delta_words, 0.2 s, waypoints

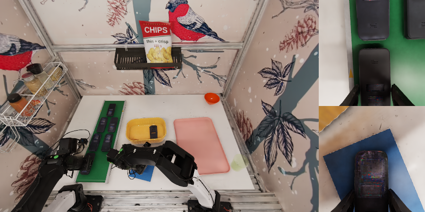R -104 822 331, 24 91 35, 81 1 -59, 46. L -393 788 320, 1 94 35, 100 1 -3, 46. Camera 847, -1 74 68, 100 1 0

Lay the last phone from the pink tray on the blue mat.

R right 2 down 1 tipaway 0 close 11 L left 1 tipaway 1 close 10
